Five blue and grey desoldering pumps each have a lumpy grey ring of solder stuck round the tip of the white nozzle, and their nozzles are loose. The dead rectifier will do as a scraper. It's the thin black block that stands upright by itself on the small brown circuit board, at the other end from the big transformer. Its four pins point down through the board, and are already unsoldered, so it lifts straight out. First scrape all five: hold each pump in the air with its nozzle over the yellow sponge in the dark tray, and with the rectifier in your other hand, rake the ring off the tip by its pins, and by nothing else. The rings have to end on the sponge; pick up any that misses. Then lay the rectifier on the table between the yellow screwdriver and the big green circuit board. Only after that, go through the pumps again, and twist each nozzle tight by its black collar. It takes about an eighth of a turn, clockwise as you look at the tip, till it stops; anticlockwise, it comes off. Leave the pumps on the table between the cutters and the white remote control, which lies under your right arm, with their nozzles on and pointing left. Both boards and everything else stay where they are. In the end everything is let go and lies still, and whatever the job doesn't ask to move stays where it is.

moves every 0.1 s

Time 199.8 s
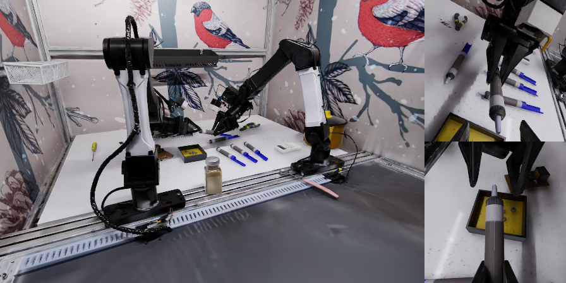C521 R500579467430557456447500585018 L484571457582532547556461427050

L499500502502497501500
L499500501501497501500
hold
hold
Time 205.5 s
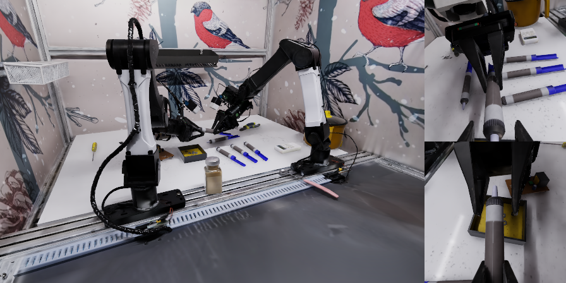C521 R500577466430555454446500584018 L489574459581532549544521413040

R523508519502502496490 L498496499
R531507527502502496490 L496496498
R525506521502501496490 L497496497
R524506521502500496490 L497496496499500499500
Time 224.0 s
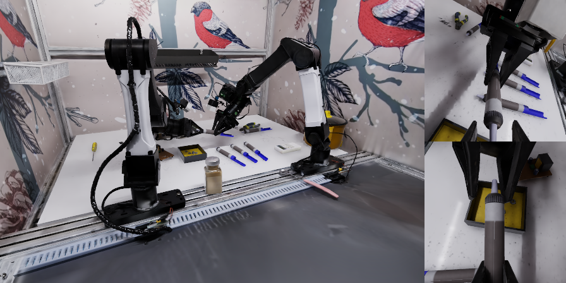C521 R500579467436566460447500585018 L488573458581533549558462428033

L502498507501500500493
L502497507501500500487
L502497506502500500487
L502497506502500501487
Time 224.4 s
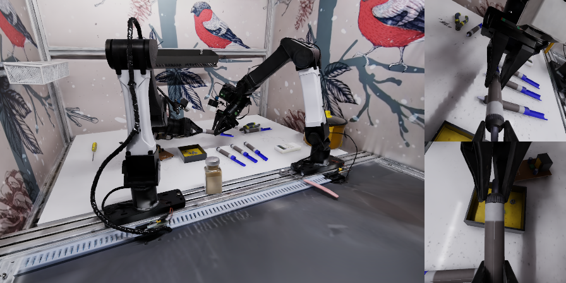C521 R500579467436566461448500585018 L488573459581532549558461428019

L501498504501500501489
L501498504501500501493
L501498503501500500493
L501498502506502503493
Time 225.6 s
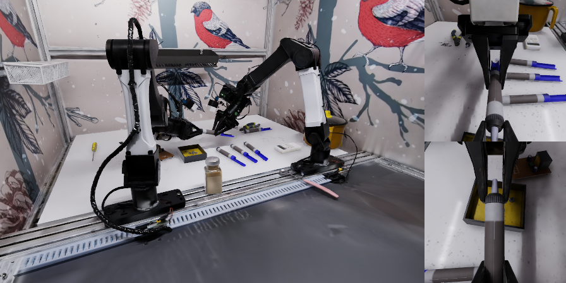C521 R501579468436566461448500585018 L488574459580533549551503414018

R499499498 L501496500532513518490
R499499498 L500500500500500500490
R500499497 L500500500500500500490
R500499497
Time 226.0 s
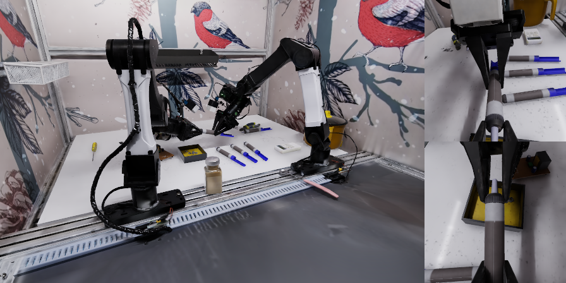C521 R501580468436567462448499585018 L488574460580534550549512414018

R500499497
R499499498
R499498498 L500500500503502502490
R499499498 L500500500507503504490
R499499498 L500500500512505507490
R499498498 L500499500517507510490
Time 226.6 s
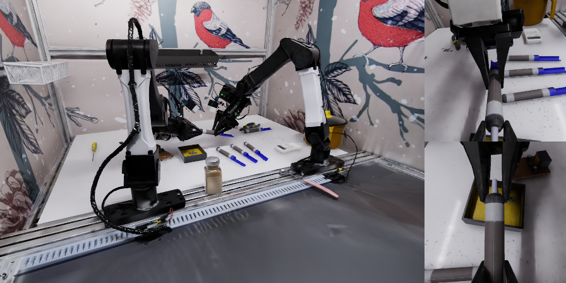C521 R501580468436567462448500585018 L488574460580534550548514413018

R499498498 L500499500522509513490
R499498498 L500500500500500500490
R499498498 L500500500500500500490
R499498498
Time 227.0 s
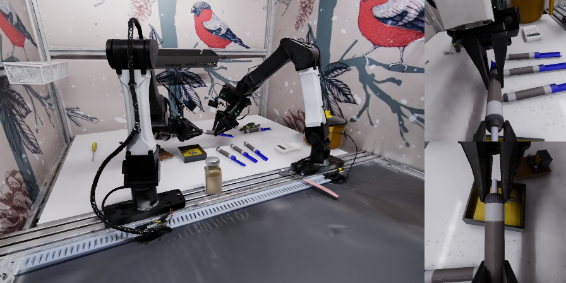C521 R501580468436567461449501586018 L488575460580534550546519413018

R499498499
R499498499
R499498499 L500500500500500500523
R499498499 L500500500500500500523
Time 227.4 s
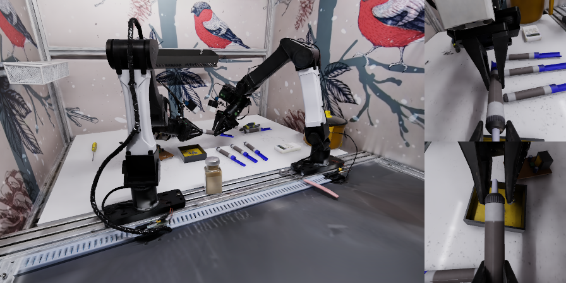C521 R500579466437566459447502585018 L488574460580534550546519413031

L500500500500500500517
R502501510503502500490 L498502499
R503502512504502500490 L498502499
R503502511503502499490 L498502499
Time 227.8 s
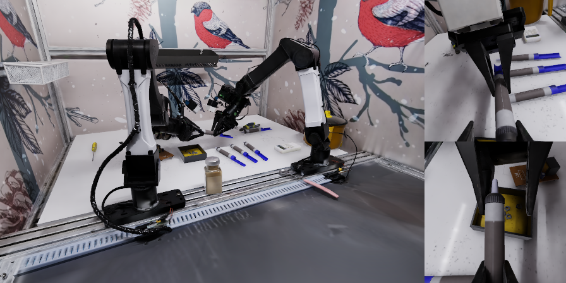C521 R500579465437565457446502584018 L489574460580534549545520413040

R507502512503502499490 L499502499
R512502514503502499490 L499502499
R522502522503502498490 L498500497
R530502527504502497490 L497498495
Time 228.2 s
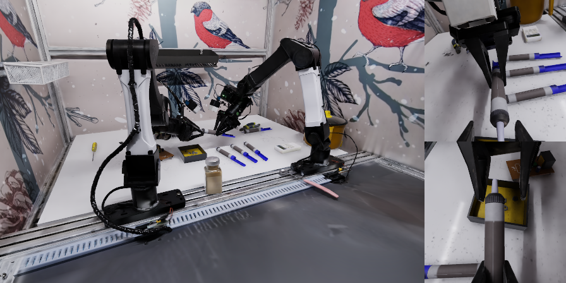C521 R504580469437566459447502585018 L489574460580534550545520413040

R525501521503501498490 L498498495
R525500521504500497490 L497497494497499498500
R527500523504500497490 L496496493496499497500
R531501527504501496490 L496494492495499496500
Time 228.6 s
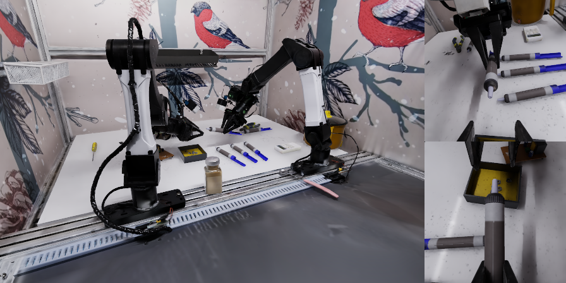C521 R511580476437568462449501586018 L488574460580534550547519414040

R536504531504502494490 L497494492492498495500
R538507530504501493490 L499495491489498493500
R538510529504500491490 L499496491487497491500
R529510519503500492490 L499496492490498493500
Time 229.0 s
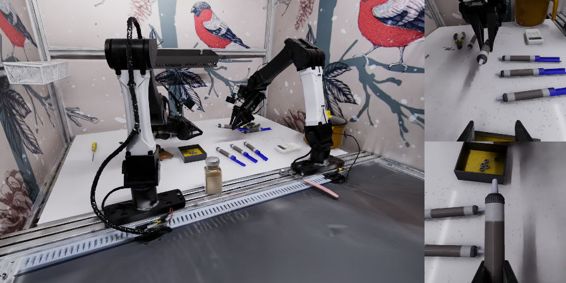C521 R521579487437570467452499588018 L487574460579535551550510414040

R530511518502500491490 L500496492489498492500
R533510520502500491490 L501495492488498491500
R538510527503501490490 L501495492487497490500
R532510521502501491490 L501495493490498491500
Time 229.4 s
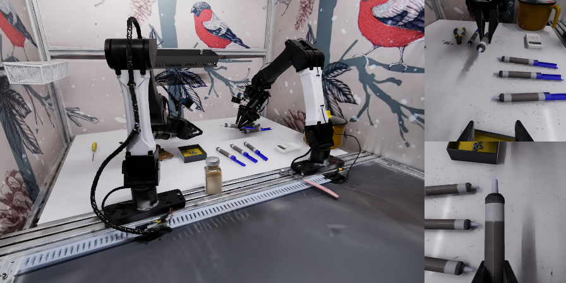C521 R529580495439573470454498589018 L487574460579535550554499416040

R533510519502501491490 L501495493489498491500
R534510519501500490490 L501495493488497490500
R538510524501500490490 L500495493487497489500
R532510519501501491490 L500495493490498491500
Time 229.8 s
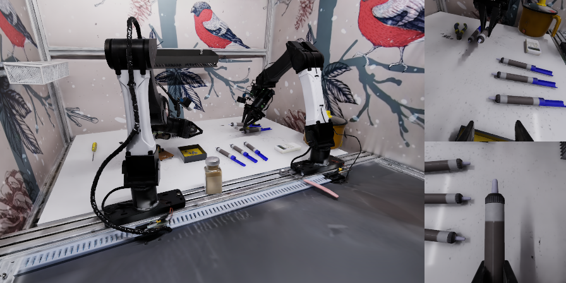C521 R537581503441577474456497590018 L487573459580534550557486419040

R534510517500501490490 L500495494490498492500
R535510516500500490490 L501496494490498491500
R539510523500500489490 L501496494489497491500
R533510516500501490490 L501496494491498492500
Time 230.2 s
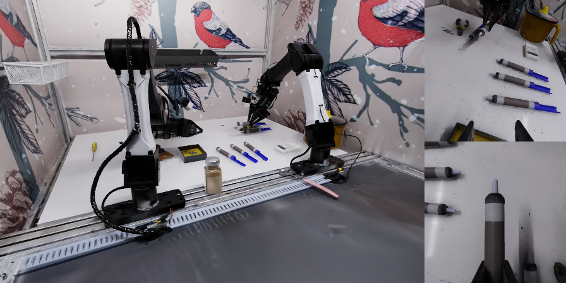C521 R546583512444580478458496590018 L487573459580534550559475423040

R534512515499501490490 L501496494492498492500
R535513515499500490490 L501496494492498492500
R534514517499500491490 L501497494492498493500
R533520515499501491490 L501498493494499494500
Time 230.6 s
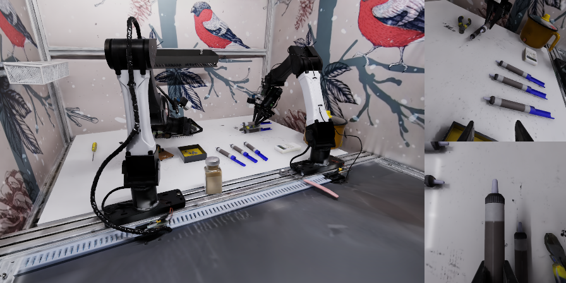C521 R554585519447583481459495591018 L487573460580533550560466427040

R529523509498500491490 L501498492496500496500
R522523505497499492490 L501498492498501497500
R516523502498499493490 L501498492499502498500
R513521500498500494490 L501498492
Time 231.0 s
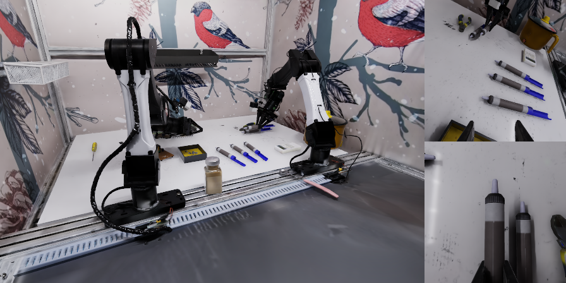C521 R558590522450584480459497591018 L487573459580533550559464428040

R511519499499500495490 L501498494
R511520497498500495490 L501498495
R511521495497500495490 L501499497
R511522495496500495490
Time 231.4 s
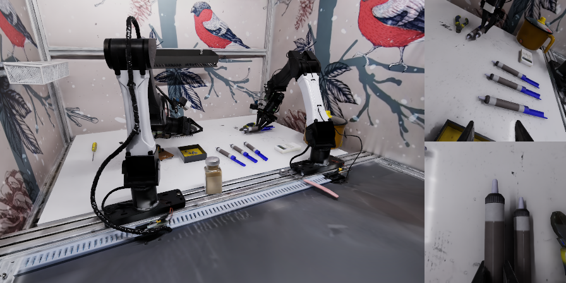C521 R558593523450584481459495591018 L487572458581532549558463427040

R511521494496500495490
R510521494496500495490
R510517494497500495490
R510515493497500495490
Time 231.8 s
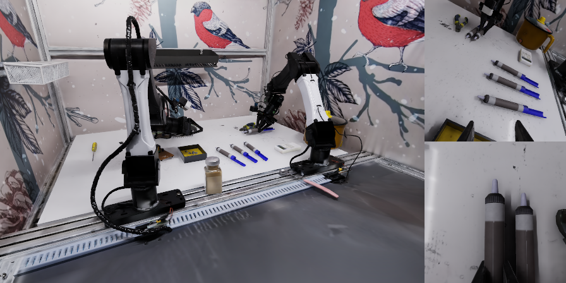C521 R558595523450584481459496591018 L487572458581532548558463427040

R510513493497500495490
R510512493496501495490
R510511493496501495490
R510511492496501495490
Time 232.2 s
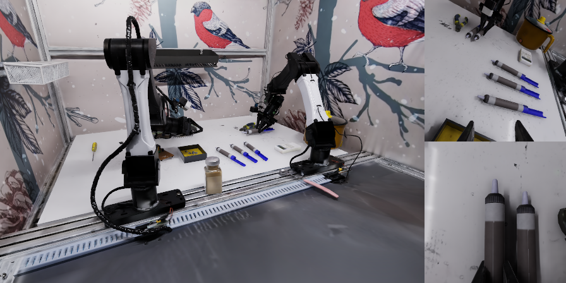C521 R559596523450585481459496591018 L487572458581532548558463428040

R509510493496501495490
R506507495497500496490
R503503497
R501500498
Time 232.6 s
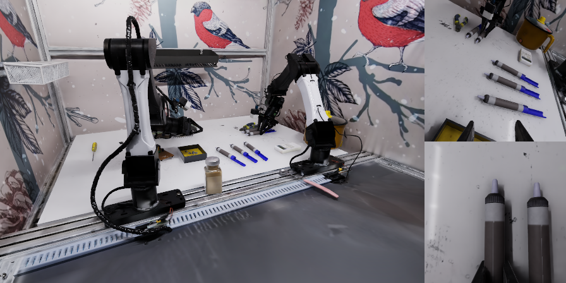C521 R560598522453586480459499591018 L487572458581532548558463428040

R501500498
R501500498499500499514
R501500498499500499514
R501500498499500499512
R501501498
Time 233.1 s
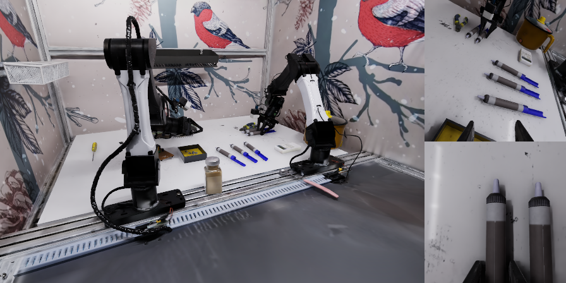C521 R561598521453586479459500591030 L487572458581532548558463428040

hold
hold
R500490500
R500480500
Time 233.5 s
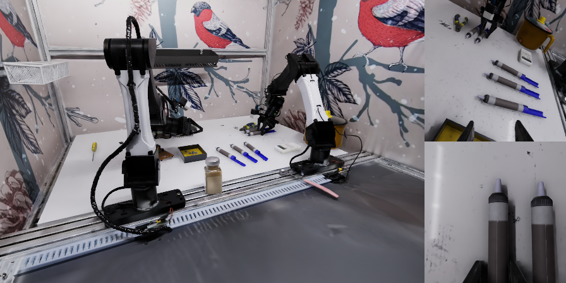C521 R561598521454586478459501591030 L487572458581532548558463428040

R499467501
R498456504
R496460502503504502507
R494467497504507502507
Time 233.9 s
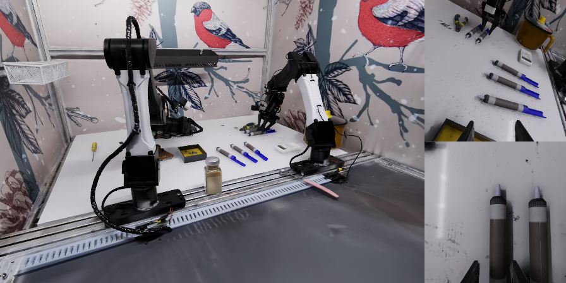C521 R562593520455586476460504591035 L487572458581532548558463428040

R492474490504513502500
R489480487504517502500
R487483488506522503500
R483483492508525503500
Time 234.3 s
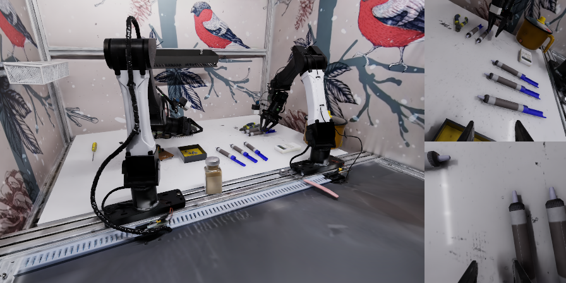C521 R562591511455587481475509597037 L487572458581532548558463428040

R480482493509527504500
R479482496510528505500
R479483497510529505500
R480483498509529505500
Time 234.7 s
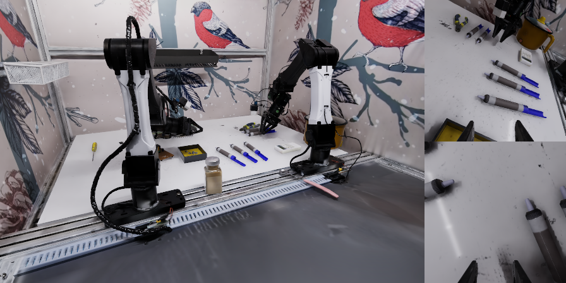C521 R559590502453588494501508600037 L487572458581532548558463428040

R481483499509529504500
R482483499509529504500
R483484498509529504500
R483484497509529504500
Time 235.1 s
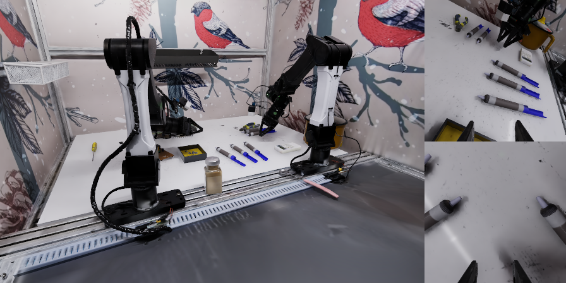C521 R556590495455589506526506596037 L487572458581532549558463428040

R483484497509530504500
R483483497509530505500
R484483497509531505500
R484482498509531505500
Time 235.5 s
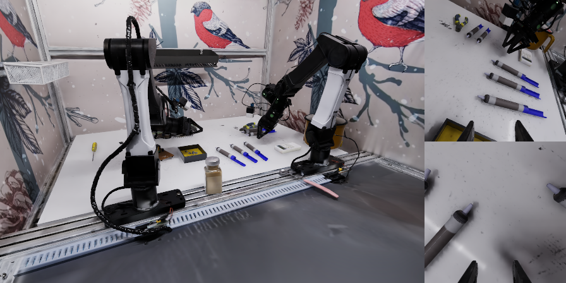C521 R553590487461590519550503587037 L487572458581532549558463428040

R484483497509531506500
R485483496509532506500
R486484495509533506500
R486483495509533507500
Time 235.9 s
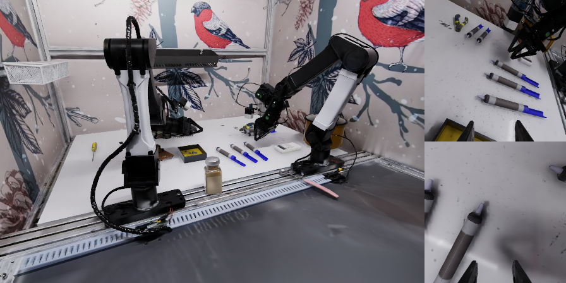C521 R550589480470591530570499572037 L487572458581532549558463428040

R486484494508534507500
R488485492508534507500
R491486498507526507500
R492488499507523508500
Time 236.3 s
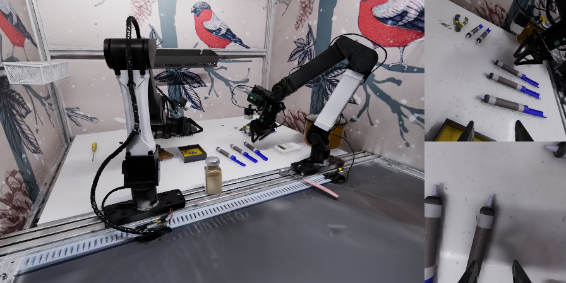C521 R547589474479590539585496553037 L487572458581532549558463428040

R491490500506519508500
R488492497506516508500
R488493500505512508500
R489494502505510508500
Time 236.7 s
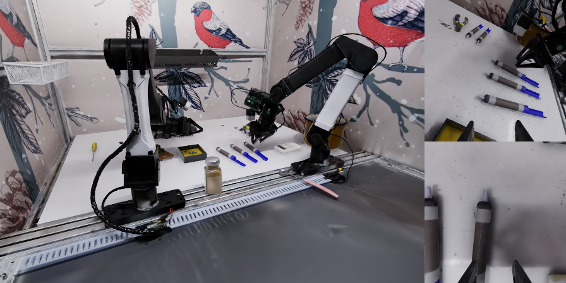C521 R547589471484589542591496542037 L487572458581532549558463428040

R489494503505507507500
R488496500505505507500
R488497500504504507500
R488497499504504507500
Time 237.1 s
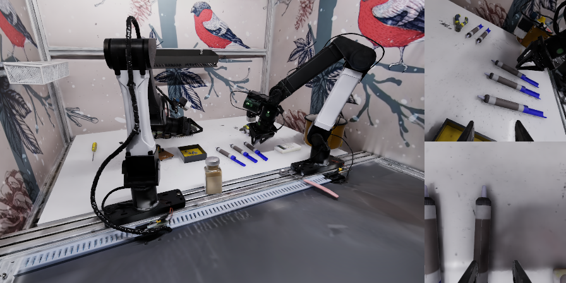C521 R547591470487589543593496538037 L487572458581532549558463428040

R487496501504504507500
R487495502505503507500
R488493505505502508500
R488492506505501508500
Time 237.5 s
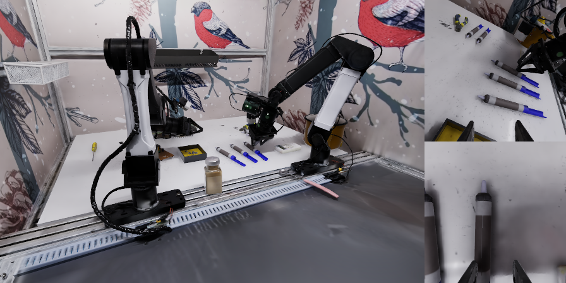C521 R547592469488589544593495536037 L487572458581532549558463428040

R487491506504501508500
R487490506504501508500
R488491505504501507500
R490492504503500506500
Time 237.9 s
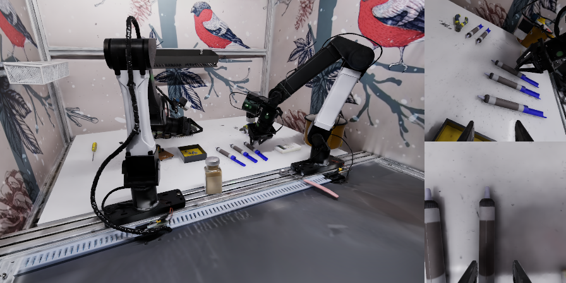C521 R545591470485588546594498535037 L487572458581532549558463428040

R493494503502500504500
R497496502
hold
hold
